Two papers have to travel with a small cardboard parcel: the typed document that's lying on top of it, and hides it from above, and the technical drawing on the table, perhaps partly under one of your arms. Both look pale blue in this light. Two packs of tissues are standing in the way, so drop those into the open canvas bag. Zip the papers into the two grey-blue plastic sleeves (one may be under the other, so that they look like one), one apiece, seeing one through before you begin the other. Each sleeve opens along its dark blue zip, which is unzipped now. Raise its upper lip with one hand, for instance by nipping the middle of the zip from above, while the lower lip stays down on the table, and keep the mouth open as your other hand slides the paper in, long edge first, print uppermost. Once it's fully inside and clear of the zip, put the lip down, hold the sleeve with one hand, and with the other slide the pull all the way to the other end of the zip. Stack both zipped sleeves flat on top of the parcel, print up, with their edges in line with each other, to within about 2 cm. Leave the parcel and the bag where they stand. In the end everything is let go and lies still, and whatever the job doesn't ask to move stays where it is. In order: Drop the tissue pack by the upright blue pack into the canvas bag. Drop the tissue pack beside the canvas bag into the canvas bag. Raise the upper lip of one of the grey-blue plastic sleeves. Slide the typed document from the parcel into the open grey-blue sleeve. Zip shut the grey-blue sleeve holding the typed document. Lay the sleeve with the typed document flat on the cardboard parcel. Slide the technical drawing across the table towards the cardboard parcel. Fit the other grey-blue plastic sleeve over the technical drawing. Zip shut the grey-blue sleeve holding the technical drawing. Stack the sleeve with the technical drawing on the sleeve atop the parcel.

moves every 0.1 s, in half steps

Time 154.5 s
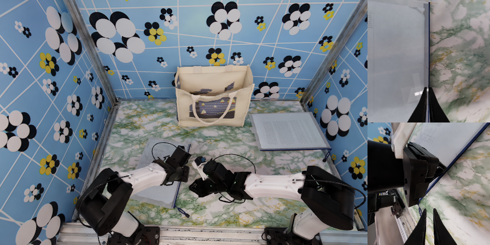C552 R500705323431570518569556546012 L490717345520591537597488477005

R507518448539478467507 L501514513506490506514
R506518450541478467505 L498510513505492504511
R507514452541478467507 L498508508502494503507
R506510453542478469505 L498508504499494503500
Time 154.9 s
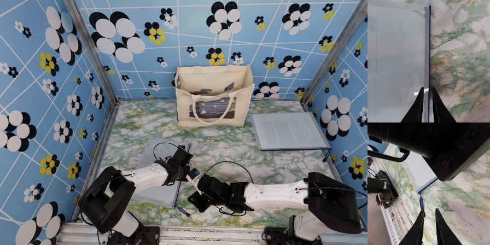C552 R499707312438576521567537565021 L490718346518590540597491478016

R505506456542480469507 L498510501497494502500
R501502458543480471505 L498510501497494502500
R497498458544480473508 L497478499
R492492461545480474505 L497444499
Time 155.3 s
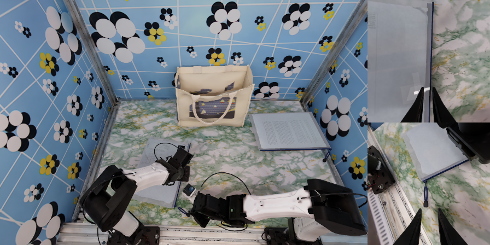C552 R500708302445579527559515579030 L490718347516591539598491480016

R494494481533488481500 L476440479487500505513
R497498499523496487500 L454450455474502508513
R502506512513502490500 L432480428460502514524
R500506512509504492500 L419504410449504520517
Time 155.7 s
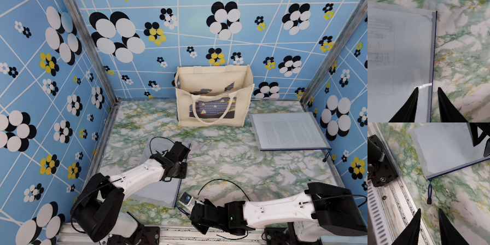C552 R500707299447579531554504584031 L485710343513594532598492482040

R496504509506504494500 L436510419454506517509
R495504507504504495500 L437506418455508514517
R494504506503504498500 L437500418456508511517
R498504504 L446496429461508508509
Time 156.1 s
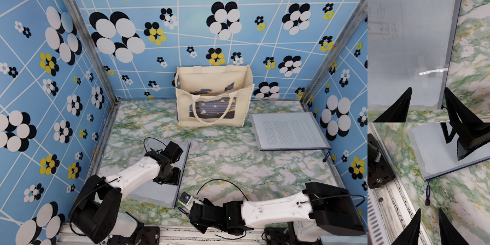C552 R499707301449579533556501583031 L475712334505599513599497483061

L450494432463508507516
L456492435465508506516
L458492439467506507509
L463492443471506505500
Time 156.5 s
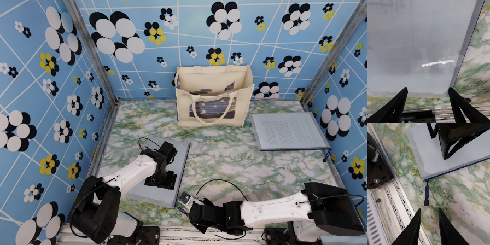C552 R499708301449579534556500583031 L469712328501600499598499482076

L473492453477506504500
L480500461480506502507
L485504465482504501507
L486510467484504500500
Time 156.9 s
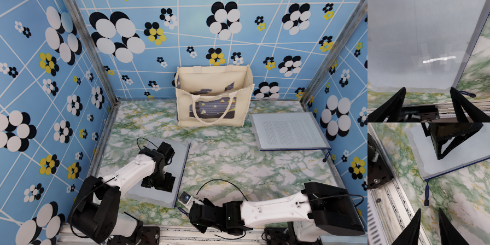C552 R499708301449579534556500583031 L466712326499600495598500481083

L485514465482502501500
L484518463482502501500
L483520462480502502500
L484520463482502501500
